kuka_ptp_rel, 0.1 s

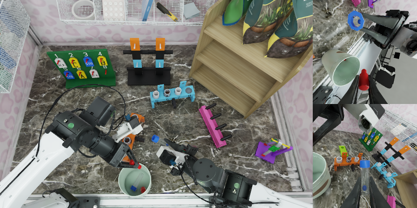R joints 66 50 27 4 19 -20, 184 -35 204, 65 68 -33, 75 -52 41, 18. L joints -34 77 70 -75 51 -5, 120 63 237, -36 -69 -62, -38 -50 78, 17. Camera 21 -1 896, 40 -1 -91, 0 -100 1

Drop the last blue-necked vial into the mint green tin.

R: GRIP(0.0)
L: PTP_REL {A1 -0.87, A2 -1.55, A3 -1.74, A4 0.90, A5 -0.19, A6 -1.56}
L: GRIP(0.0)
